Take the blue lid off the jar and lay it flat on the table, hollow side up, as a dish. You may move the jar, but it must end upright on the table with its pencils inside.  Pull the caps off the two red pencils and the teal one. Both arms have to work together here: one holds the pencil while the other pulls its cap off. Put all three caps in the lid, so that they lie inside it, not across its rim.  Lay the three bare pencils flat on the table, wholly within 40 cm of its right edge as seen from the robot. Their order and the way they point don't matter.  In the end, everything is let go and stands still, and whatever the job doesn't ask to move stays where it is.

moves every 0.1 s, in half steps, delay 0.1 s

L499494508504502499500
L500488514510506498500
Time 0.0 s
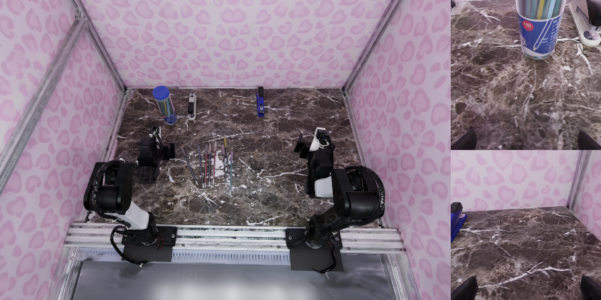C560 R583711386517516597599499483092 L422728392497555584600505500092

L499470533521512494500
L499452551533518492500
L499436567545524492500
L505418580555528491500
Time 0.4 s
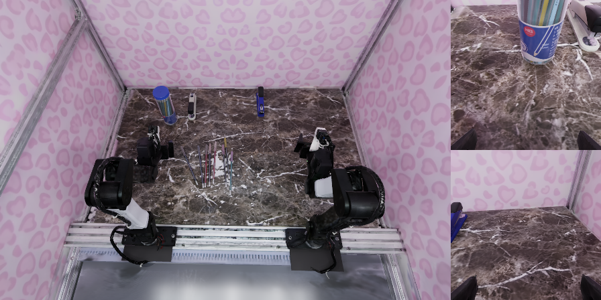C560 R583711386517516597599499483092 L421728394501551586600502497092

L509400590561532492500
L511388589565534491500
L512386583566534493500
L513392575564532493500
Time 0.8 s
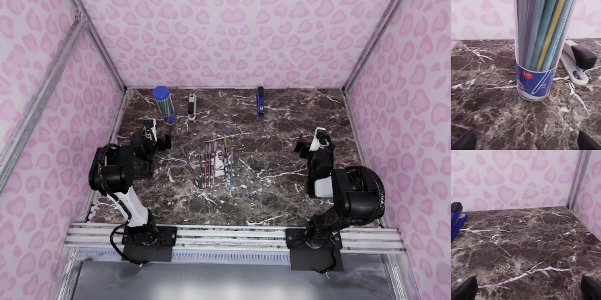C560 R583711386517516597599499483092 L420721406514531594599498486092

L514410557554528495500
L511422541544522495500
L510438521532516497500
L506454511522510498500
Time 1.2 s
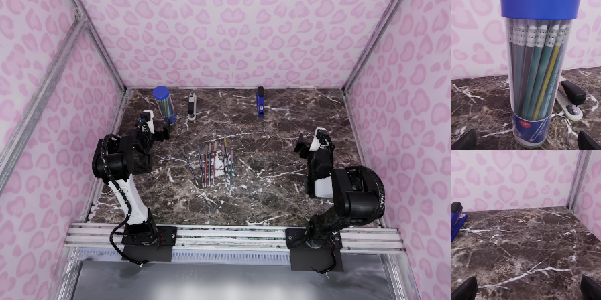C560 R583711386517516597599499483092 L421713415525511596597499475092

L503466506514506500500
L501476504510504498500
L499480506508504499500
L499480506508504499500
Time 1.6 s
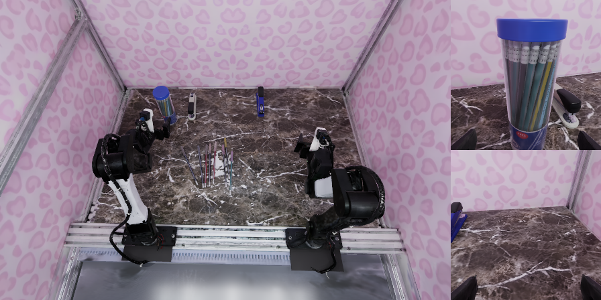C560 R583711386517516597599499483092 L422710415527507596596499473092

L499482504508502499500
L500490502
hold
hold
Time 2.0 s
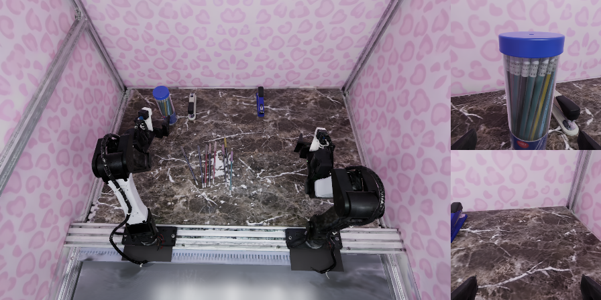C560 R583711386517516597599499483092 L422707416529503596596500471092

hold
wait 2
L503506508
L507510515
L516512536
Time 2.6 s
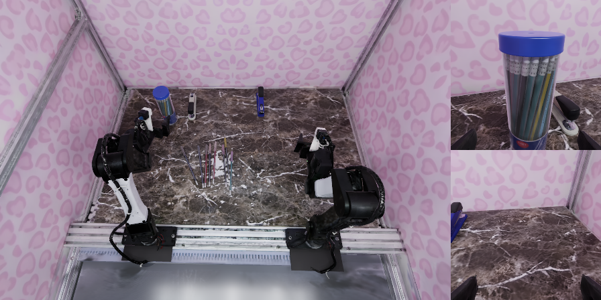C560 R583711386517516597599499483092 L422708416529503596596500471092

L523510551
L527506562
L525508565
L515514552494496499500
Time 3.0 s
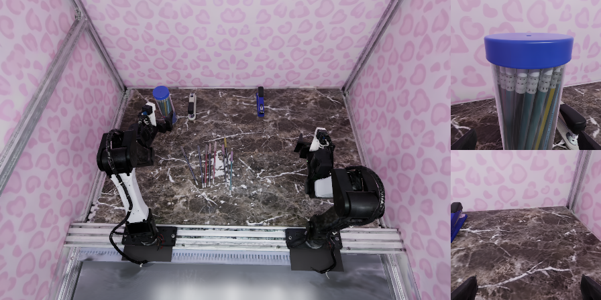C560 R583711386517516597599499483092 L425708424530500595595501470092

L509518539492494499500
L505522519490496500500
L504520510490496500500
L503518506492496499460
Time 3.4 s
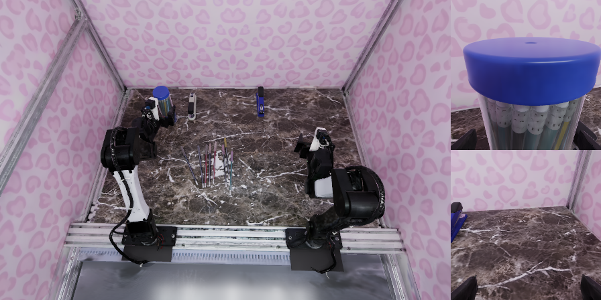C560 R583711386517516597599499483092 L426708430530500595595501470092

L503516504494496501460
L505512503494498501460
L503514504494498501460
L503512504494498501460
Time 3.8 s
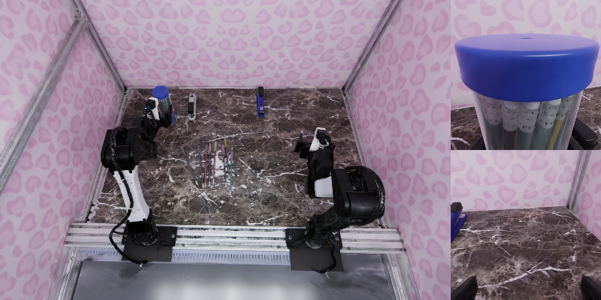C560 R583711386517516597599499483092 L426708430529500596596501471063

L502512502494498501460
R490498504500496500500 L502508500
R481494507500492500500 L502500498
R456488514500480500500 L512490488496506501490
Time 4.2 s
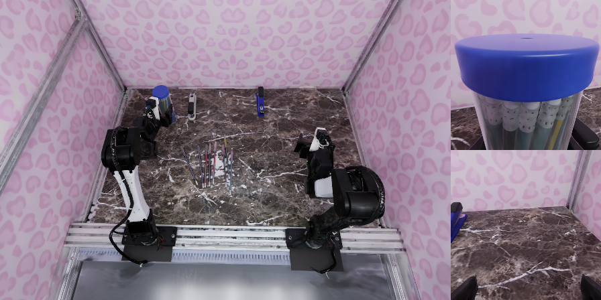C560 R582711386517516597599499483092 L426708431528501596596501472063

R435480521500470500500 L521480478496512501490
R418468530502462500500 L542476460496524501490
R412462533502458500500 L561472443496536501490
R408466532500456500500 L580468436500548500490
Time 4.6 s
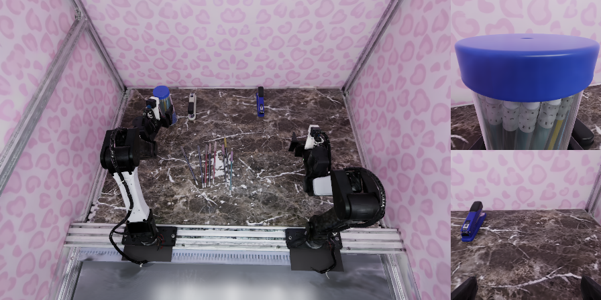C560 R573709389504517599600500496092 L428708429531504595595500469063

R405472528500456498500 L594466433504556499490
R403474527498456498500 L603464440506562499490
R403474527498454498500 L610464443508564499490
R405476526498454498500 L613464448508566499490
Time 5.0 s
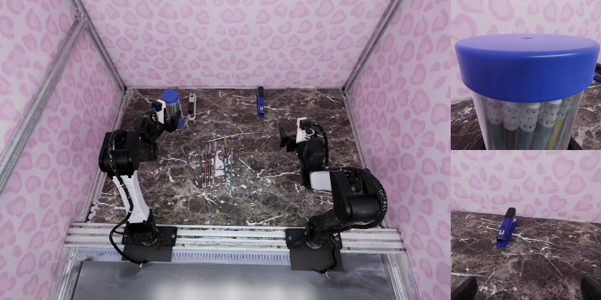C560 R560704394483516597598500518092 L439708422550506586586498450063

R405480526497454496500 L614464454508568497490
R403488525495454497500 L612464467508566497490
R402488523493454497500 L607466476510562496490
R404488522495454497500 L601466487511558496490
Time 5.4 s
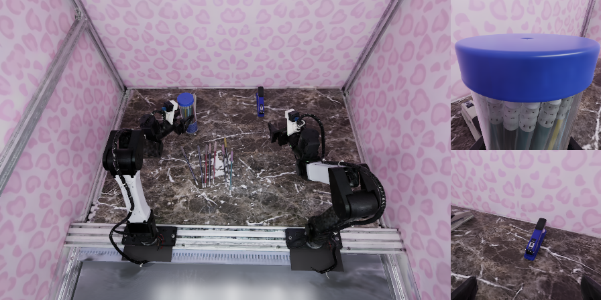C560 R546699399462515591592500538092 L455708418573507568568495427063

R404486522495454497500 L600468491511556496490
R404488520495454497500 L596468494512554498490
R404488518495452497500 L594470494512554498490
R404486518495452497500 L590472493511552496490
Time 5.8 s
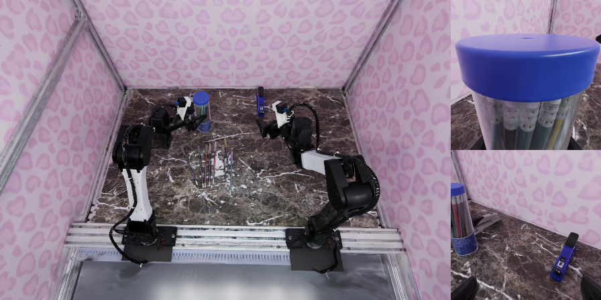C560 R532695403443515581582500557092 L471707419588505547547494412063

R404488518495452497500 L586476492511550496490
R403490516493452497500 L565486489511542496490
R407492512493454497500 L547494488510532498490
R434500503493466497500 L522496486508522499490
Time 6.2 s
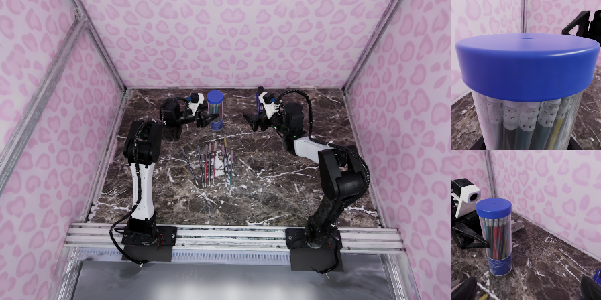C560 R518691408427515567567500574092 L484708421596503527528496404063

R441502502493468497500 L508500486506514499490
R448504503493470497500 L504506487504510499490
R444500507496472499500 L502510488504510499490
R454502502496476499500 L502512488504508499490
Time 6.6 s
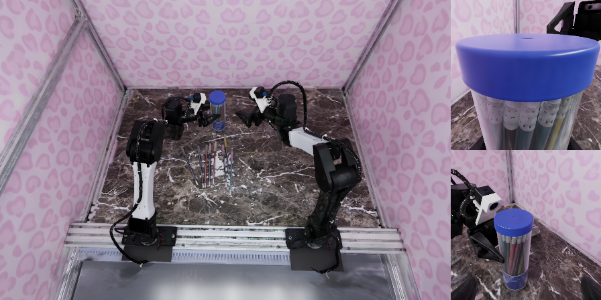C560 R510689410418516555556500583092 L486708420597502523523497403063

R461504498496480499500 L502512489502508500490
R467504499495482497500 L500514490500506500490
R470502501497484496500 L500514490
R470504501498484498500 L501514492
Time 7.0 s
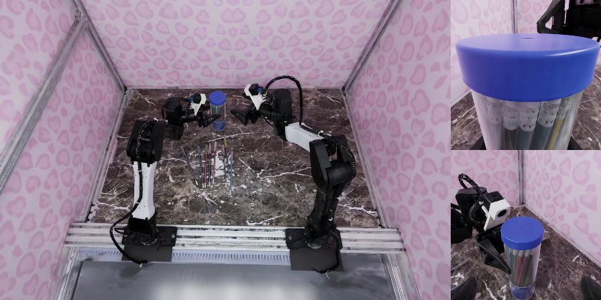C560 R505688411414516548549501587092 L486708420598502522522499402063

R472506501498486498500 L501516492
R474508500496486499500 L501516492
R478506500496488499500 L501516492
R480504499498488498500 L501514492
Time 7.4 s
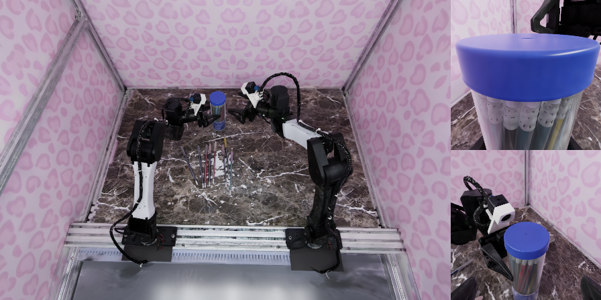C560 R502687412411516544544501590092 L486708420598501522522500402063

R484506499498490498500 L501514492
R488508498498492498500 L501514494
R489510498498494498500 L501514494
R489508498 L499514494
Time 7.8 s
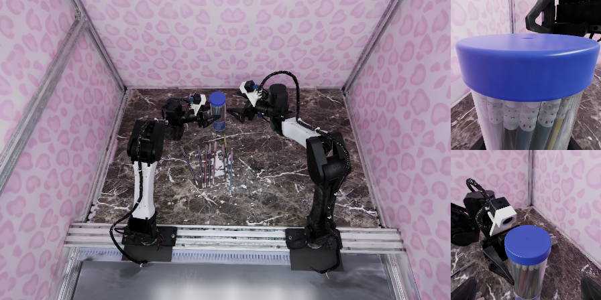C560 R501687412410516541542501591092 L486708420598501521521501402063

R489508498 L499514496
R490508500 L499514496
R492508499 L499514496
R496504499 L499512496
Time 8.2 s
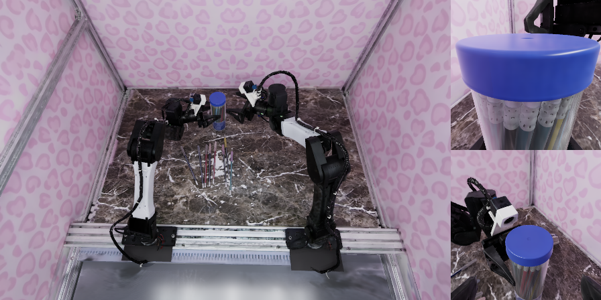C560 R500687412410516540541501591092 L486708420598501521521501402063

L499512496
L499512496
L499512496
L499512496
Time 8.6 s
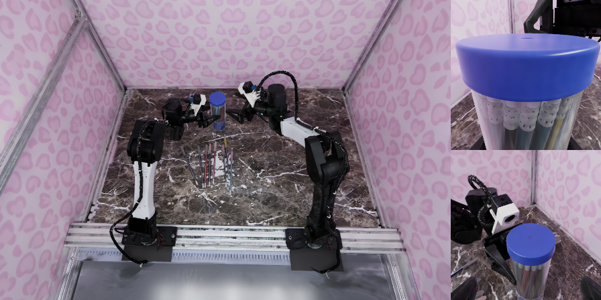C560 R499688412410517539540502592092 L486708420598501521521501402063

L499512496
L499512496
L499510496
L499510496
L499510496
L499510496
L499510496
L499510496
L499510496
L499510496
L499510496
R495500505 L499510496
R489500508 L499510496
R472506517 L499510496
R462518527 L499510496
R451528533 L499510496
R447532535493504497500 L499508496
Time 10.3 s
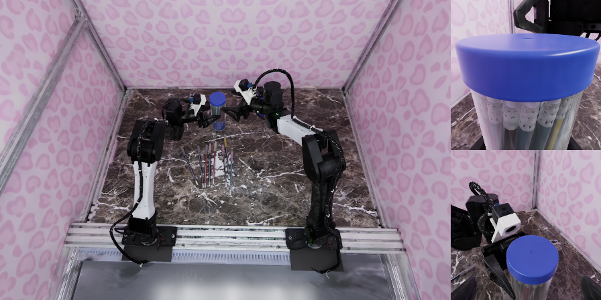C560 R494686414409515538538499592092 L486708419598501521521501402063

R451528533493506497500 L499510496
R455526532493506497500 L499510496
R470526525492508499500 L499510496
R481526521492508499500 L499510496
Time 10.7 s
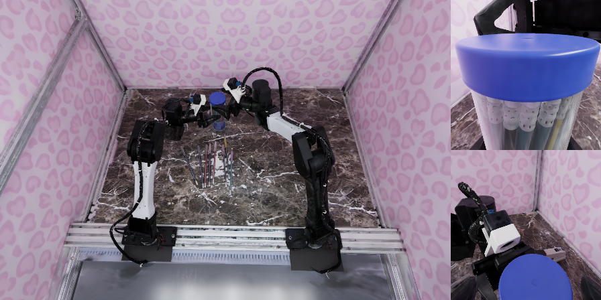C560 R485688418408515537537498593092 L486708419598501521521501402063

R494526515489508498500 L499510496
R500520514492506499500 L499510496
R504516511494506499460 L499510496
R504518510494506499460 L499510496
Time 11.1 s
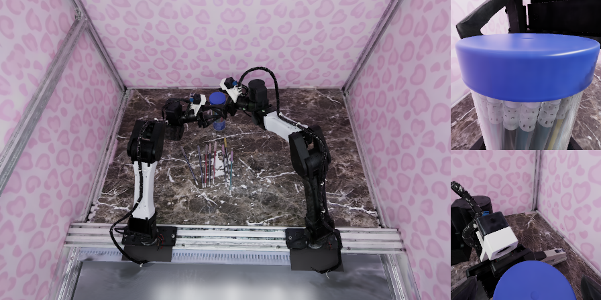C560 R483689419409516538538499592083 L486708419598501520520501402063

R504520510494506499460 L500510498
R503520506494504499460 L500510500
R503520506494502499460 L500510500
R503518504494502499460 L500510500
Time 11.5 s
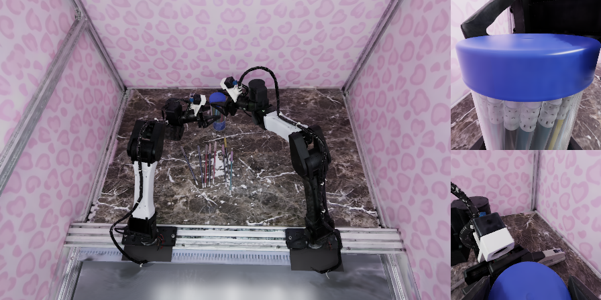C560 R483689420409516539539499592069 L486708419598501520520502402063

R501512504494502499490 L500510500
R503506504494502499490 L500510498
R502492502 L500508498
R502476502 L500508498
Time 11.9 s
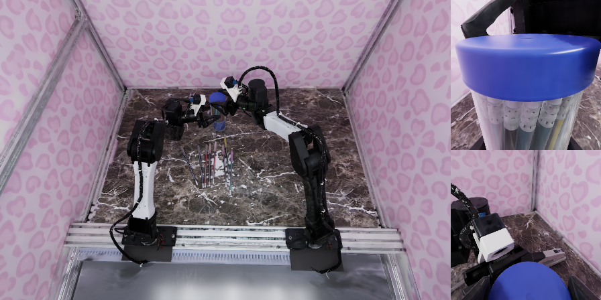C560 R483689420409516539539500592069 L486708419598501520520501402063

R502462500 L500510498
R502448500 L500510498
R504442499 L500508498
R504438499506502501490 L500508498
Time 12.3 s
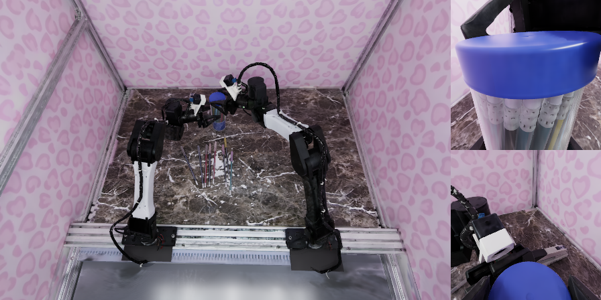C560 R483688420409519538539504592069 L486708419598501520520501402063

R504440499509502503490 L500508498
R504440499511502504490 L502510498
R504440499513500504490 L502510498
R504440499513500506490 L502508498
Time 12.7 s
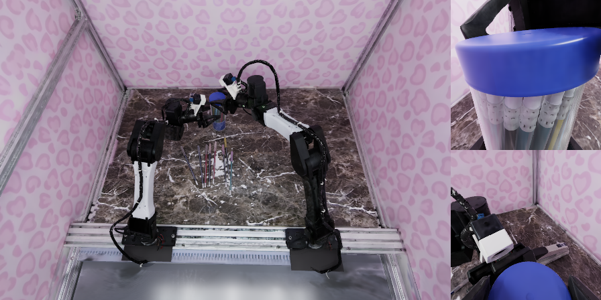C560 R483688420410521537539506592069 L486708419598501520520501402063

R504440499513500506490 L502508498
R504440499513502506490 L502508498
R504440499513502506490 L502510498
R504442499513502506490 L500508498
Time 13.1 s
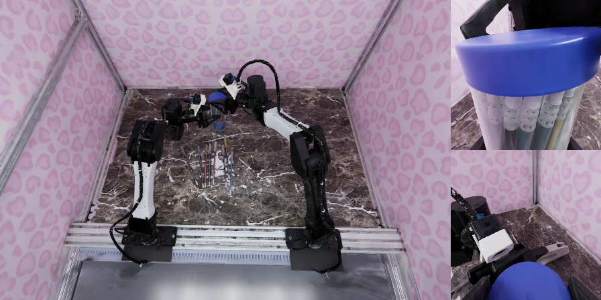C560 R483688420410522537539506592069 L486708419598501520520501402063

R504442499513500506490 L500508498
R504444499513500506490 L502508498
R502444500513500506490 L502508498
R500446498515500506490 L500510498
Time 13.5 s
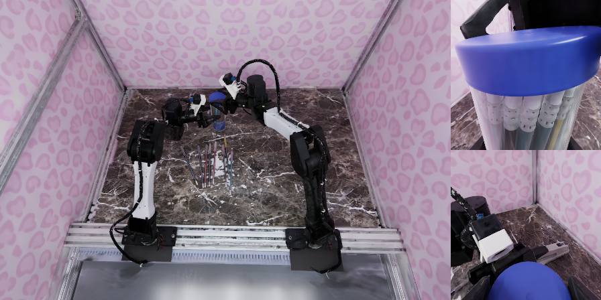C560 R483688420410523538540507591069 L486708419598501520520500402063

R500448500515500506490 L500508500
R500448500515498506490 L500508500
R500484500507498503490 L500508500
R496574503485498492490 L500510500
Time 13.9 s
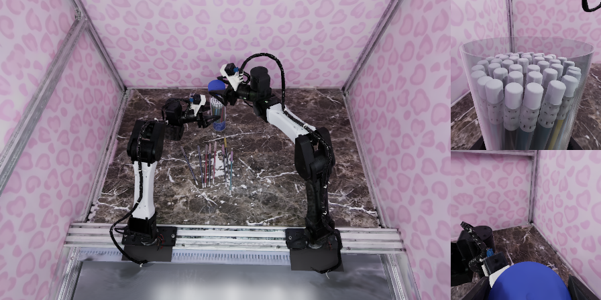C560 R483667419409509541541494591069 L486708419598501519519501402063

R493640509467498485490 L500508500
R492646512465498484490 L500508500
R493626509469498485490 L500508500
R497580505480500489490 L500508500
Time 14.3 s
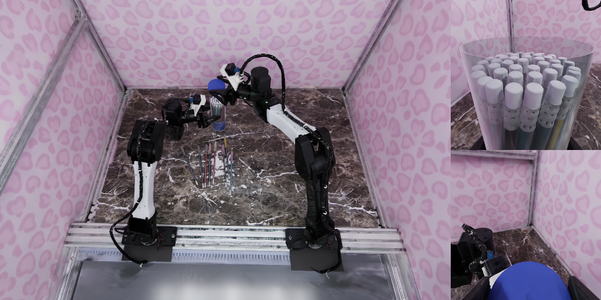C560 R483674420409512540540497592069 L486708419598501519519501402063

R500530498491500495490 L500510500
R500496498 L500508500
R500486500 L500508500
R500486500 L500508500
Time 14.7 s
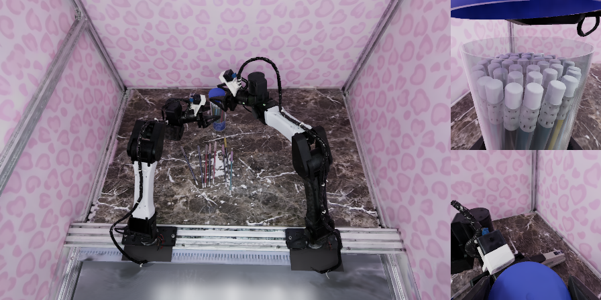C560 R483682420410519539540503592069 L486708419598501519519501402063

R500486500 L500508500
R500488500 L500508500
R500488500 L500508500
R500488500 L500508500
R500488500 L500508500
R500488500 L500508500
R500488500 L500508500
R500488490501500504490 L500508500498498500530
R499490482495502507490 L500508500498498500530
R499494458486506515490 L500506502498498500526
R500492441477510522490 L500460512518496497500
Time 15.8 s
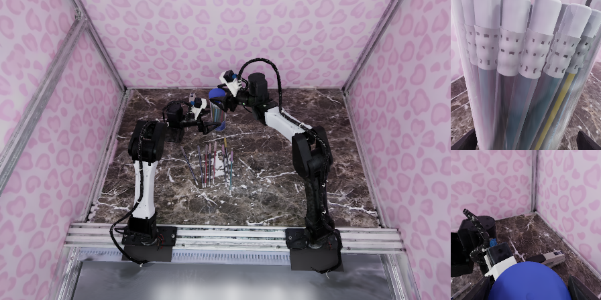C560 R483683419410518539540504591069 L486717417598505518518488402091

R497486425470512529490 L491422518532496495500
R493476422469514534490 L480418516534496494500
R495480422465516534490 L457422509532496495500
R495486424463518535490 L438424502530498495500
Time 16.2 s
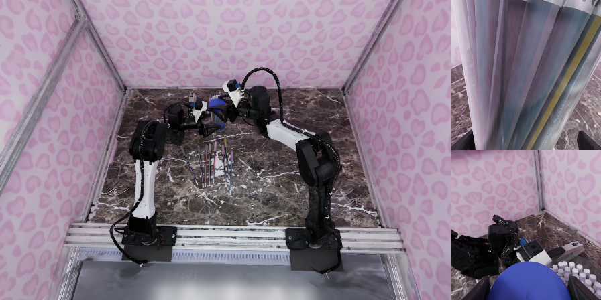C560 R483684406410514540543520588069 L485719416598506517518486403092

R498492427461518535490 L420426493528496495500
R498492431462520537490 L417432488526494496500
R503486449462522539490 L440426470526492498500
R504482463462522539490 L462418456526488498500
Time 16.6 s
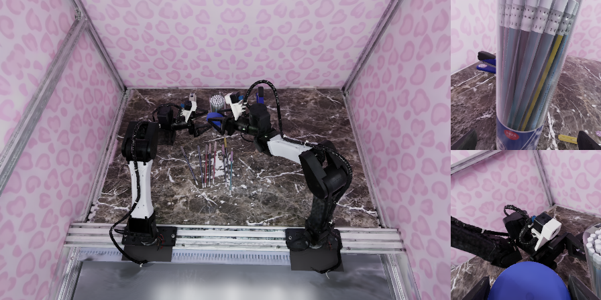C560 R482685392411510544543542579069 L474717415598505520521487403092

R506482485462522541490 L484406444526484500500
R508488499460522539490 L493398444528478499500
R507494505458522540490 L495398448528474499500
R507498507458520540490 L496402452528470499500
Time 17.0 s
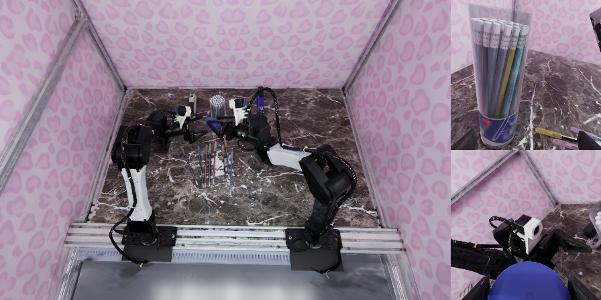C560 R481684388414504550541563566069 L471710404596505526526487404092

R505502505458520540490 L500408451526468500500
R505508505456520538490 L500410451524468500500
R503514506456520538490 L498410452524466500500
R503518506455518536490 L495414456522468500500
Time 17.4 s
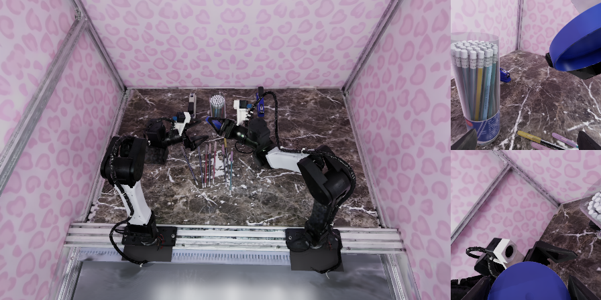C560 R482683388418499557533580549069 L472702392593506536537490408092

R505518507466514528490 L492432475520472499500
R506522509468514524490 L491442483518476499500
R505526507471512521490 L491452485514476500500
R501530506471512519490 L493452481514478500500
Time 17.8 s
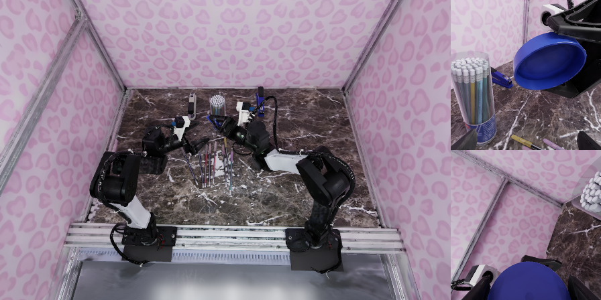C560 R482682388422496562523591534069 L472696384589506546546493412092

R501530504474510515490 L493446483516480499500
R501530504479508510490 L491454495516484497500
R501532504479508510490 L491462497514484498500
R501534504478508512490 L491464495514486498500
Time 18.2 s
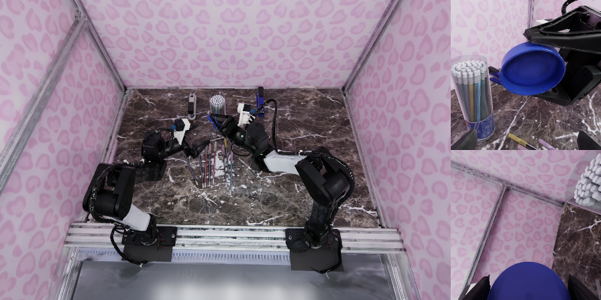C560 R482682389424496565518595526069 L472693381587506550550494414092

R501534504476510514490 L492460491514486498500
R501534504474510515490 L492452491516488497500
R501536504478508512490 L493454495516488497500
R501538504472510515490 L494460499516490497500
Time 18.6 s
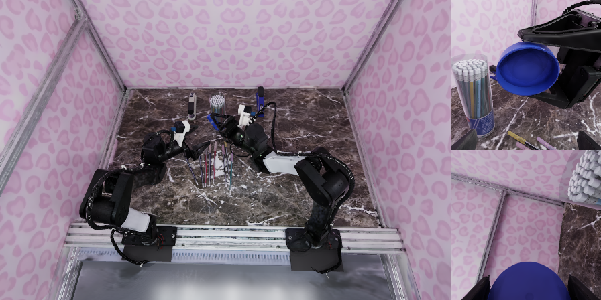C560 R482682389426496567511598518069 L472692379585507552553494415092

R501540504467512520490 L494466501514490498500
R501540504467512518490 L492468503514492498500
R501540504470510515490 L492464503516492497500
R503538506477508508490 L492462503518494497500
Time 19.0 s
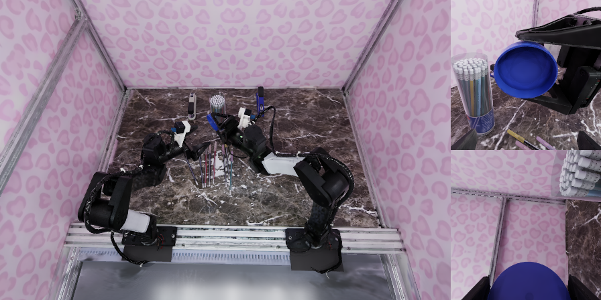C560 R482682389428497570503600508069 L472692378584508554554493416092

R503540504482506503490 L492462503518494497500
R502538502488504500490 L494464503516494497500
R500538502489504498490 L496472503514496498500
R500538502489504498490 L498482502510498498500
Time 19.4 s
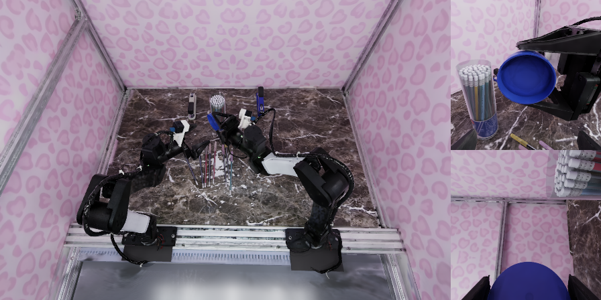C560 R482683389430498571499600502069 L472688378583504556556497417092

R498532502491502497490 L500492502
R500522500495502497490
R500510500
L500506500
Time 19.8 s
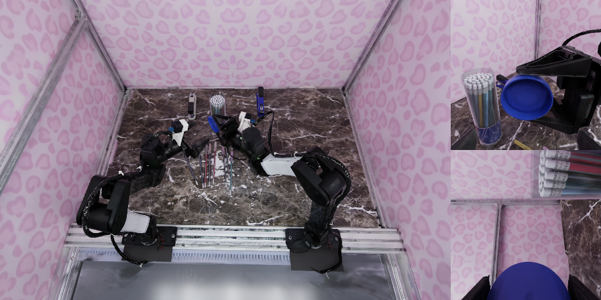C560 R482687389431500572500600499069 L472686379583502556556500417092

L500506500
L500506500
L500506500
L500506500
L500506500
L500506500
L507506507
L516504511
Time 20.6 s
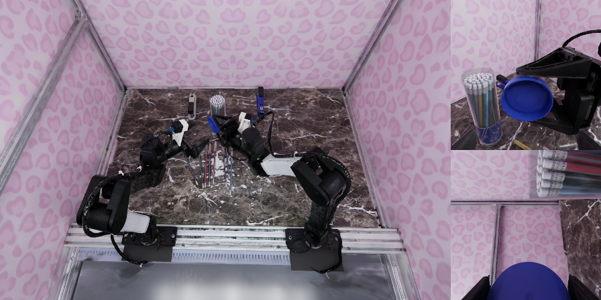C560 R482687389431501572500600499069 L472687379583502556556500417092

L534500523
L546490535
L552478544506498499500
L549476549508496499500
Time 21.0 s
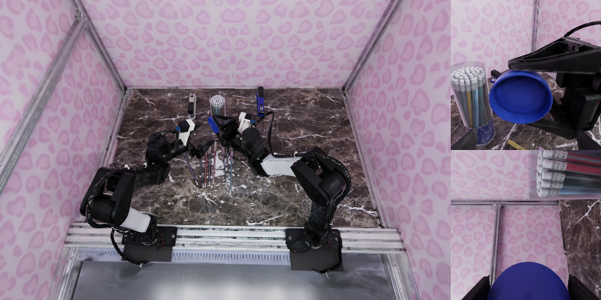C560 R482687389431501572500600499069 L477690381584505554555497416092

L537476540508494499500
L526478532506494497500
L514480522506496497500
L507478515506496497500
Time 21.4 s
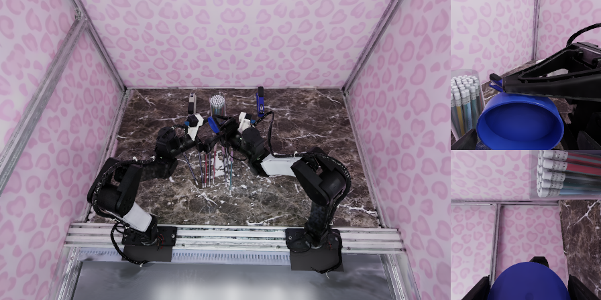C560 R482687389431501572501600499069 L483690385583505555555498417092

L504478511506498497500
L504476510506498497500
L503476508506498497500
L503478508506500497500
